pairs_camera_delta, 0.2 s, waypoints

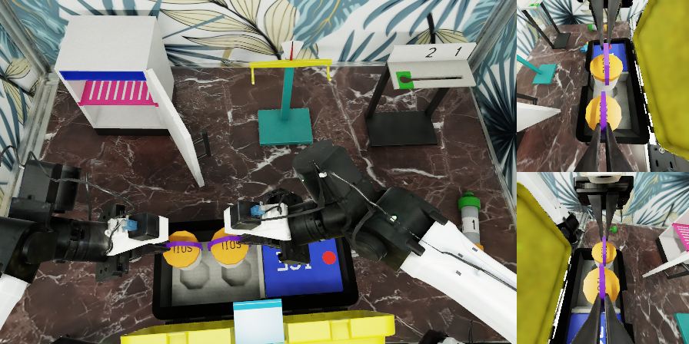R -18 102 611, -80 29 52, -8 -92 39, 6. L -153 118 627, 76 19 63, 9 92 -38, 7. Camera 843, 0 -45 -89

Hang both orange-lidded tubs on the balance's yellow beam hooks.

R: position x=+19 y=-13 z=-5 rotation rx=-3.6 ry=+3.5 rz=-1.3 grip=-6 | L: position x=+2 y=-15 z=-25 rotation rx=-2.8 ry=+0.6 rz=+0.0 grip=-7
